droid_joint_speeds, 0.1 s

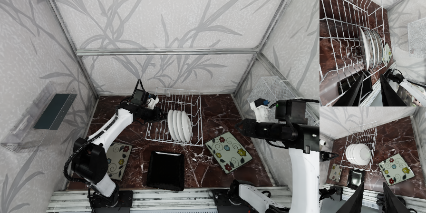R joints -10 59 90 -85 -20 3, 207 -282 350, 60 25 -76, 0 -95 -32, 40. L joints -24 95 81 -40 35 -28, 345 48 229, 21 -72 -66, -23 -69 68, 35. Camera -114 66 876, 64 -1 -77, -1 -100 0

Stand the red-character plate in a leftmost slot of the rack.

[0.00, 0.00, 0.00, 0.00, 0.00, 0.00, 0.57, -0.12, 0.20, -0.21, 0.52, -0.04, -0.18, 0.62]
